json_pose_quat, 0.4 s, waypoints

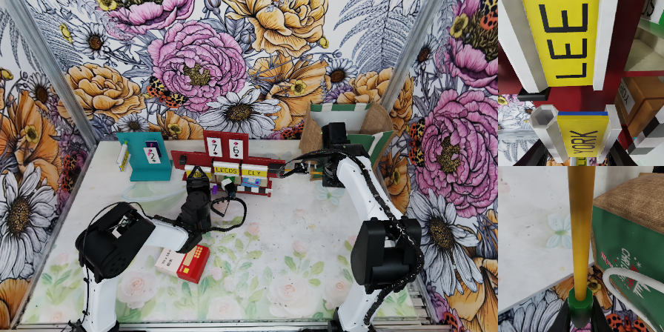R 430 -335 180, 47 -27 -84, 86 -11 51, 18. L 457 97 148, 99 14 -2, -2 2 -100, 54. Camera -135 -58 885, 65 -1 -76, -1 -100 1
{"right": {"position": [0.430, -0.335, 0.180], "rotation": [0.262, 0.738, 0.614, 0.097], "gripper": 0.018}, "left": {"position": [0.457, 0.097, 0.148], "rotation": [0.534, -0.535, 0.473, -0.453], "gripper": 0.054}}

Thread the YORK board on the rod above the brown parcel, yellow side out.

{"right": {"position": [0.430, -0.335, 0.179], "rotation": [0.260, 0.741, 0.611, 0.101], "gripper": 0.004}, "left": {"position": [0.456, 0.100, 0.156], "rotation": [0.537, -0.538, 0.457, -0.462], "gripper": 0.043}}
